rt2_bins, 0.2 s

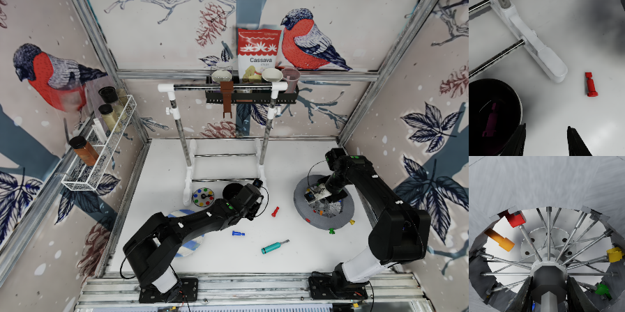R 301 -303 132, 2 0 -100, 92 39 2, 32. L 294 -1 107, 53 -39 -75, -60 -80 -1, 38. Camera -93 87 894, 63 -2 -77, -1 -100 1

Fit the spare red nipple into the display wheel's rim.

0 128 128 128 128 128 127 255 120 109 120 118 115 128 154
